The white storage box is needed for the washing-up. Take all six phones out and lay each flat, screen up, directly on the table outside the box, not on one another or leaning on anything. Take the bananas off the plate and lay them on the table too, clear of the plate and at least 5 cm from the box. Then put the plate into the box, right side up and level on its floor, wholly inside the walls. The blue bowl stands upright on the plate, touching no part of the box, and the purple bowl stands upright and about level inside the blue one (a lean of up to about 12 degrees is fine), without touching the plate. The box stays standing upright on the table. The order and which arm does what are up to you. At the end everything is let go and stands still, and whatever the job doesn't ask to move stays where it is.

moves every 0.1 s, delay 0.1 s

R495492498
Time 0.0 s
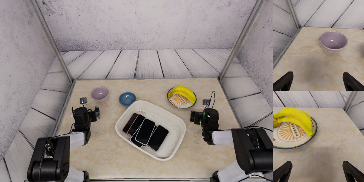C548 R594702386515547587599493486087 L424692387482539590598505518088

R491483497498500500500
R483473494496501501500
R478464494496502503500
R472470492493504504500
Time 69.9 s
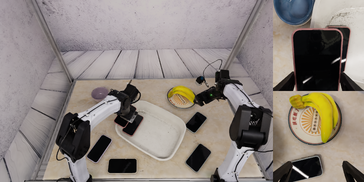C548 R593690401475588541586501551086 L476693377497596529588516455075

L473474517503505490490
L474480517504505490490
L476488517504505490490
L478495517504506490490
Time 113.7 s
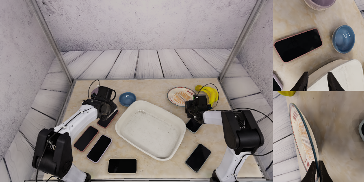C548 R576708403489565575507576435003 L460691380508586551571459558033

R498472517513500502497
R499478515511500501497
R499482513509500501497
R500485510507500501497
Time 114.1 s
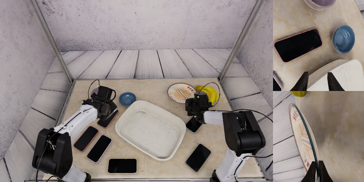C548 R575704405489560579507580441003 L460691380508586551571459558033

R500489508505500501497
R500492506503500500497
R500495504
R500496503
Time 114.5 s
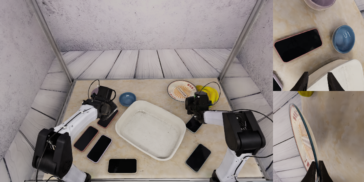C548 R575702407488556582506583444003 L460691380508586551571459558033

R500498502
hold
hold
hold
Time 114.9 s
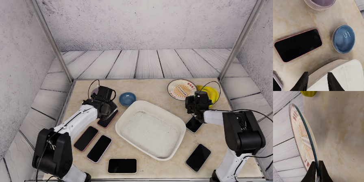C548 R575701407488556582506583445003 L460691380508586551571459558033

R501502499
R501502499
R501502499
hold
R496493496501500500497
R492483493503500500497
R484477484503498501497
R478476476503497501497
R474486468500495501497
R473498464496494501497
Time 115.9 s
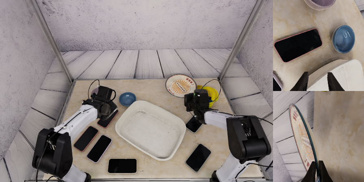C548 R568688404484547587508588454003 L460691380508586551571459558033

R474508462493494500497
R475512461492494500497
R475512461492493499497
R475510462493493499497
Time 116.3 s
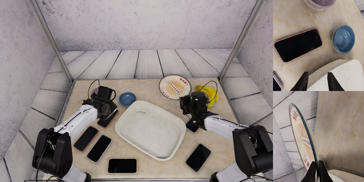C548 R559684394476547585513588454003 L460691380508586551571459558033

R474509463494493499497
R474510463494493500497
R475513463493493499497
R476516464493493499497
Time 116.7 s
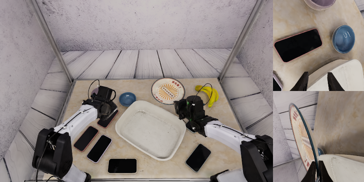C548 R547680383465547581518588457003 L460691380508586551571459558033

R476519464493494499497
R476521463493494499497
R476522464493494498497
R477523465493494498497
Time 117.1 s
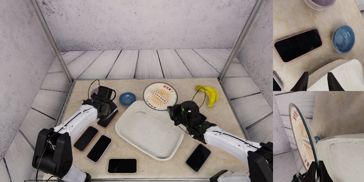C548 R537680373456547577523588458003 L460691380508586551571459558033

R478524466493494498497
R479526467492495497497
R479530467491495496497
R479532468491495495497
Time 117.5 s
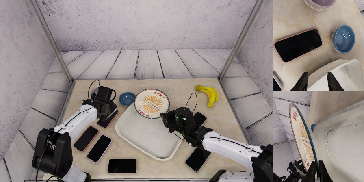C548 R528682364450549571527587459003 L460691380508586551571459558033

R482537470491497495497
R484542473490498494497
R490551480490501492497
R495557487490502491497
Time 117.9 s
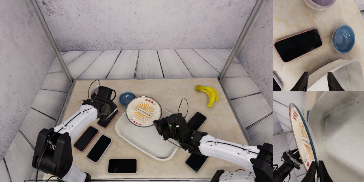C548 R518688355445554564533584457003 L460691380508586551571459558033

R503556494490504491497
R507549498492505492497
R507542500494505494497
R507537500496504496497
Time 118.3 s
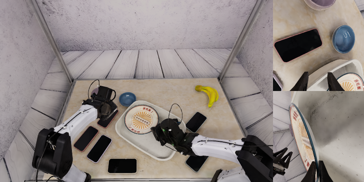C548 R518698354449561561538579452003 L460691380508586551571459558033

R507532499496503496497
R508530497496503496497
R508529497496503496497
R508527497496503497497
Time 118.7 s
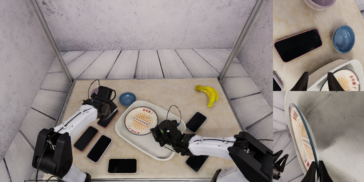C548 R517701355449561561538579452003 L460691380508586551571459558033

R510529495495503495497
R512530494495503494497
R512531493494503494497
R514533493494503493497
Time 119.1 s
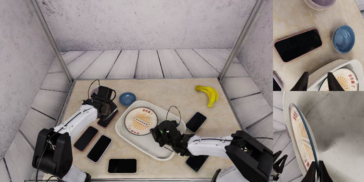C548 R517703355449562560538579451003 L460691380508586551571459558033

R514533492493503493497
R513530493494503494497
R512527493495503494497
R512526493495503495497
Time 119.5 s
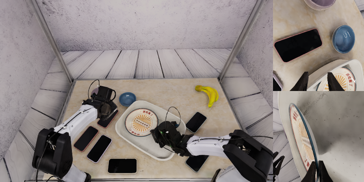C548 R518705354450563559539578450003 L460691380508586551571459558033

R512525494495503495497
R512525494495503495497
R512525494495503495497
R511522494495503495497
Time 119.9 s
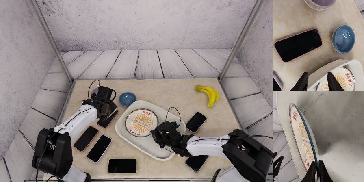C548 R519709353452565558540576448003 L460691380508586551571459558033

R508514496497502496497
R504505500
R503502500
R502502500
